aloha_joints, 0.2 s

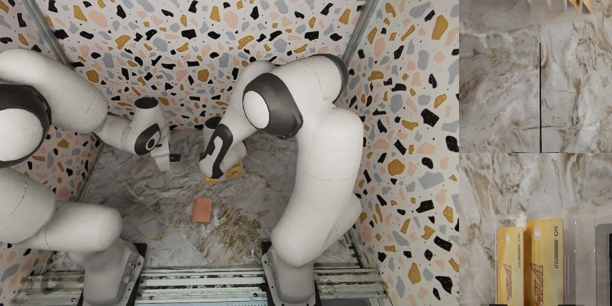R joints 33 17 2 -147 -9 168 -18, 373 -38 87, 7 2 -100, 96 27 7, 29. L joints -5 -10 -17 -161 0 155 97, 359 168 178, 7 2 -100, -96 -28 -7, 1. Camera -208 -72 868, 65 -3 -76, -2 -100 2
[-0.084, -0.167, -0.302, -2.811, -0.001, 2.703, 1.691, 0.01, 0.573, 0.288, 0.030, -2.568, -0.150, 2.925, -0.317, 0.37]

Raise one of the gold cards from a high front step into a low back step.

[-0.082, -0.153, -0.302, -2.801, 0.000, 2.706, 1.692, 0.00, 0.594, 0.307, 0.011, -2.562, -0.151, 2.946, -0.314, 0.39]
